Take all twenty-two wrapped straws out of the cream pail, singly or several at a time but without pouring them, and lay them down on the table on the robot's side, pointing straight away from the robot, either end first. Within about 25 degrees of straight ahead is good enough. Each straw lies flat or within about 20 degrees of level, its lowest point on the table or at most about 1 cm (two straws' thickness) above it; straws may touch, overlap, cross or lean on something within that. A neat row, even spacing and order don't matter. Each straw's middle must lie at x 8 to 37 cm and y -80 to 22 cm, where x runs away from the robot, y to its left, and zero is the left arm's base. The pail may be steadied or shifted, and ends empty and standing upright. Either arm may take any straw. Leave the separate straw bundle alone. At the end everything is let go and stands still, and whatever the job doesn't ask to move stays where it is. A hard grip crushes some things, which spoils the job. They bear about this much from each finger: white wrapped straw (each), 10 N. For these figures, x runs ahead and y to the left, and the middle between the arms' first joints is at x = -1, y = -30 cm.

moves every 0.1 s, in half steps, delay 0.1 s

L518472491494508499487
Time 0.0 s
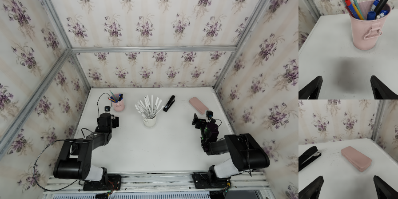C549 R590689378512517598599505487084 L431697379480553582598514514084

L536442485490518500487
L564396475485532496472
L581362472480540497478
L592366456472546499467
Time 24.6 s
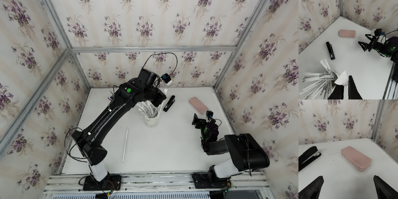C549 R590689378512517598599505487084 L521630365563565542558497418006

L346568488487446522500
L342562493490448520500
L362546496496456515500
L384534495500464513500
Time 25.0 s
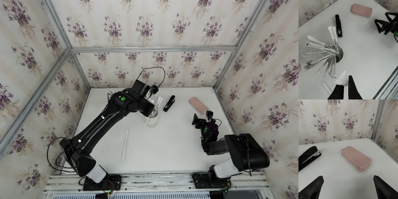C549 R590689378512517598599505487084 L502647361542579543575496434006

L426506498505476506500
L454484502510484503500
L474470505513488498500
L475470504513490498500
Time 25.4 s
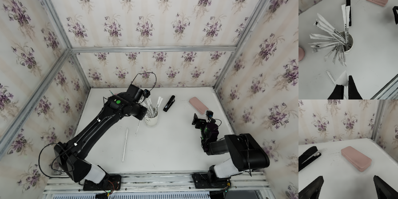C549 R590689378512517598599505487084 L493653360534583543580498441006

L477470502513490498500
L477468502513490498500
L481470504512492496500
L488480507509494498500
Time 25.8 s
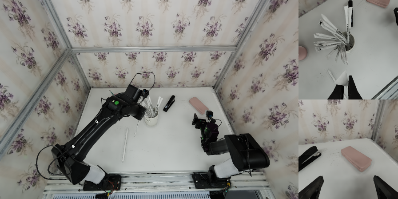C549 R590689378512517598599505487084 L491651359533582547582500442006

L496494508
L502504506
L502504503
L504506502
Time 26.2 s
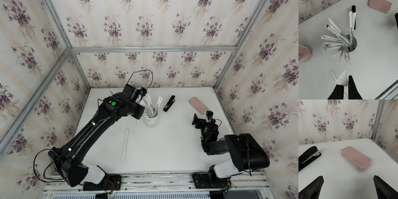C549 R590689378512517598599505487084 L489648360533580550583501444006

L503506500
L503506500
L503504500
L503504500
L503504500
hold
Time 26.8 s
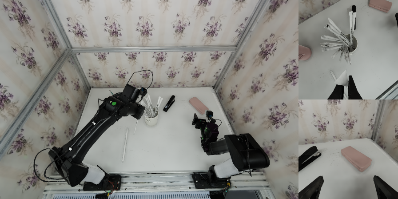C549 R590689378512517598599505487084 L490649360532580550583501444006

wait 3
L481518492490492503500
L462536486479482506500
L434562475463470510500
L412584466451460514500
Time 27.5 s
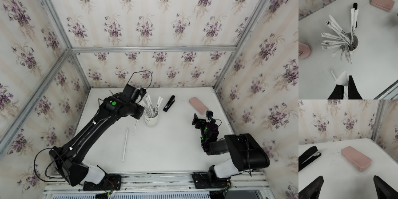C549 R590689378512517598599505487084 L487651360530582548585499448006

L404598459443454517500
L408606454439454518500
L427614455438452517500
L440620457438452517500
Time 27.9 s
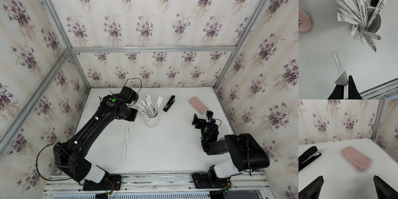C549 R590689378512517598599505487084 L474665357514594531595496469006

L458624461442454516500
L468624467446456515500
L477616480458464511500
L482608493470474507500
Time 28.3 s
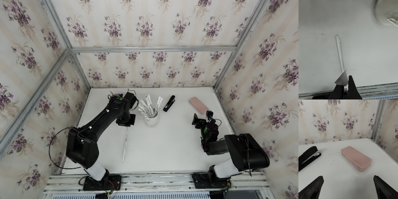C549 R590689378512517598599505487084 L468685354501600504600499491006

L490600510485484504500
L496596521493490500500
L498590524499494498500
L498584521
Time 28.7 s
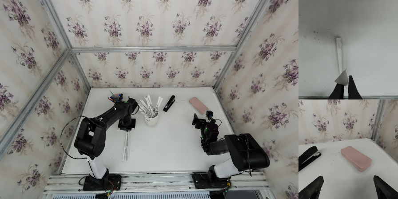C549 R590689378512517598599505487084 L467702355498600495600502499006

L499568516
L500554513
L499532506500498500514
L497516502500498500512
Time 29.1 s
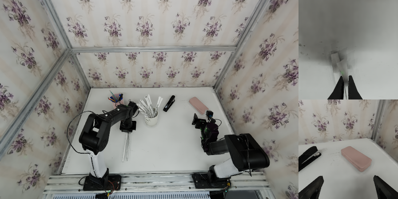C549 R590689378512517598599505487084 L467713358499600496600501500009

L495506496497498500506
L493504490494498502500
L491504484492498503500
L491504484491500502500
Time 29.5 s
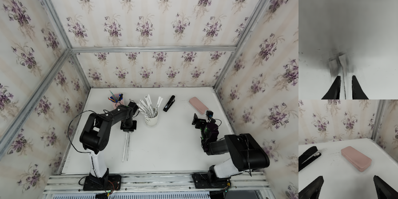C549 R590689378512517598599505487084 L468713360500600498600500500018

L491504484491500502500
L492504483492500503500
L495504486494500502500
L497502490
L501500494
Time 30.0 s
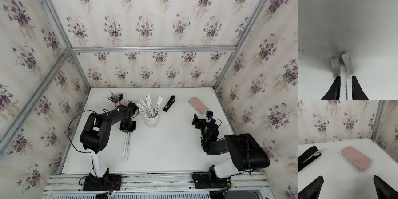C549 R590689378512517598599505487084 L466714359499600496600501501018

hold
hold
hold
hold
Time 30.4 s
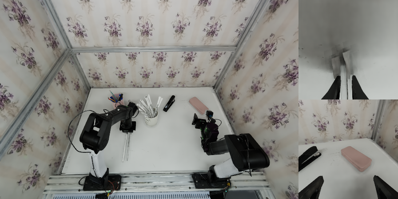C549 R590689378512517598599505487084 L466714358499600495600501501018

L501474502
L501450502503500500500
L506404508516500505500
L513364518530502510500
L521326524552502519500
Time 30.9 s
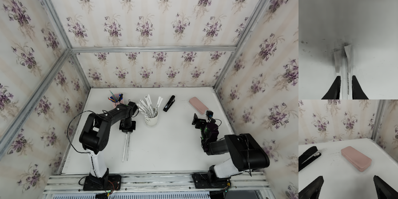C549 R590689378512517598599505487084 L466709357497600494600503501018

L522310526565502527500
L517310522571498532500
L508312524576494535500
L506322531576492535500
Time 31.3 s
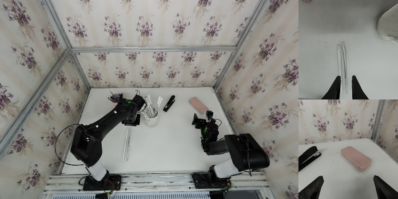C549 R590689378512517598599505487084 L473683360489596524599512497018

L509328536579490536500
L533368548576490531500
L555404557572490529500
L585458571565490527504
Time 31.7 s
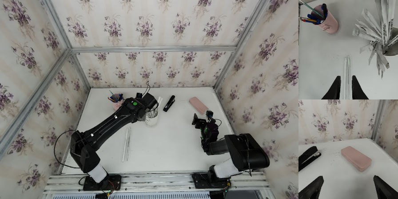C549 R590689378512517598599505487084 L480662363476580554596528502018

L607496583560490523500
L623508588562492516505
L629502589566492511500
L632490586568494507505
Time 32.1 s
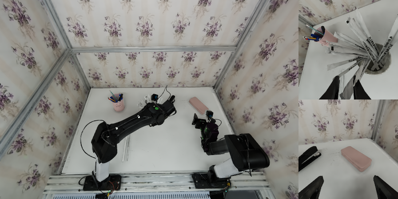C549 R590689378512517598599505487084 L498668373465563569590543507023

L632486584566494505500
L611482572558494504500
L591478559551494505500
L550466537540494503500
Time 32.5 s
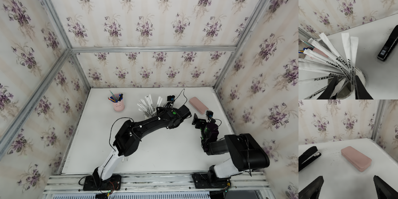C549 R590689378512517598599505487084 L519675384463543582588545516027

L523458520530496500500
L507456510522496499500
L505460506518496497500
L502464503516498498500
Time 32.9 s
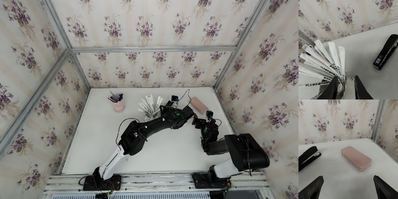C549 R590689378512517598599505487084 L523675387461536585587545521027

L504466505513498498500
L504470502510498497500
L502476499508498497500
L502480499505500496500
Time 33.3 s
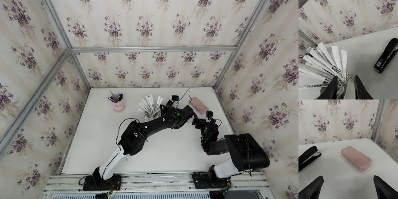C549 R590689378512517598599505487084 L523673388461532586587544523027

L502488499
L500492500
L497492500
L499492498
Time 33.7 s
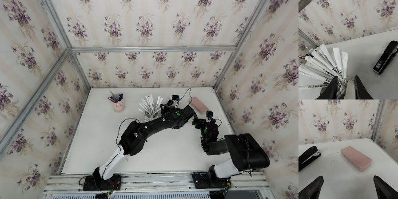C549 R590689378512517598599505487084 L524672388461530587587543524027

L499492498
L497494500
hold
hold
L500506500
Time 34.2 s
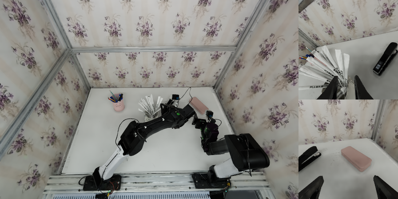C549 R590689378512517598599505487084 L524670388461530587587542524027

L500510500
L500510500
L500510500
L500508500
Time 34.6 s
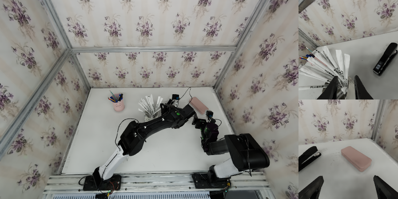C549 R590689378512517598599505487084 L524670388461530587587542524027

L500508500
L501506502
L501504502
L501504502
L497510512
L491516522
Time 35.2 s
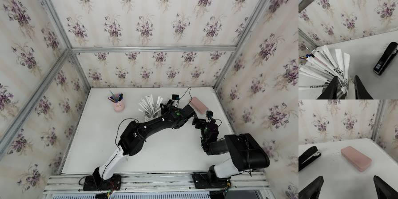C549 R590689378512517598599505487084 L524670388461530587587543524027

L485522536
L477520552
L476508555
L482498553504500495500
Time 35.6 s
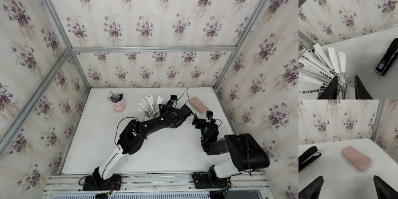C549 R590689378512517598599505487084 L521676392460531586586546523027

L495490534504500495482
L503486518504502495482
L506490508503502498491
L506490505
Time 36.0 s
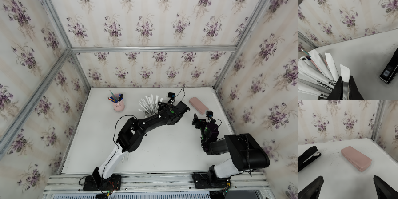C549 R590689378512517598599505487084 L519676397460531586586545524008

L504492505
L504492505
L502494503
L501494502
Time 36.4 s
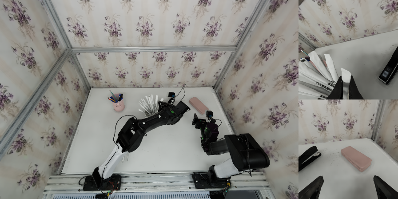C549 R590689378512517598599505487084 L519676397461531587586545523008

L501496502
L500496500
hold
hold
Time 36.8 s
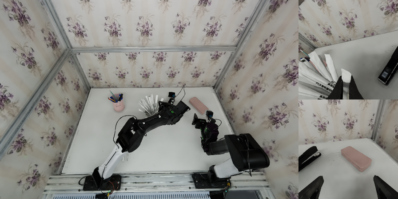C549 R590689378512517598599505487084 L520676397461531587587544523008

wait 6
L498496501500500500507
L500496500500500500507
L500498500500500500496
L498498501500500500492
hold
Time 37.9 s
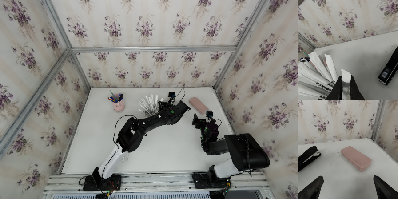C549 R590689378512517598599505487084 L520675397461531587587544523008

hold
L501506502
L501506502
L501506502
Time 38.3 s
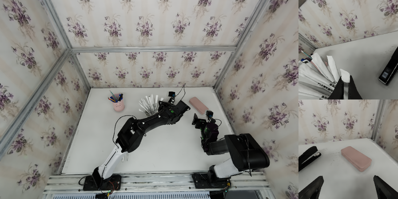C549 R590689378512517598599505487084 L519674397461531587587544523006

L501506502
L501506502
L501506502
L501506502
L501506502
L501506502
L500506500
L500506500
L500506500
L504488505500500497500
L508468511501502494500
L514438522500510490500
L519424528497518492500
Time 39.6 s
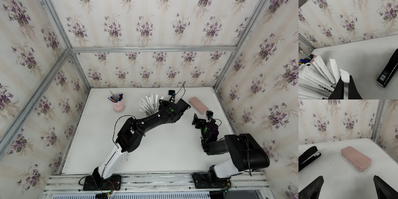C549 R590689378512517598599505487084 L521670399463531588589539524006

L518406527496530491500
L518378524499538486500
L506348508506546481500
L496322491514548475500
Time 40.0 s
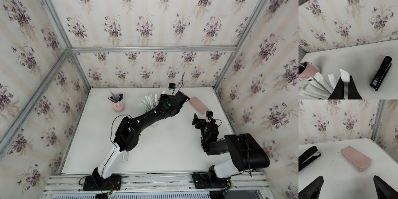C549 R590689378512517598599505487084 L523661404476536590594532512006

L487320472515550474500
L488332461516550475500
L513378440507548482500
L534420422496546491500
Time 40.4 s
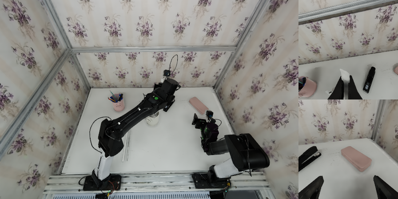C549 R590689378512517598599505487084 L519633400501531595599515494006

L547478403477544502500
L547520383461540512500
L503546380454538515500
L452556386451534514500
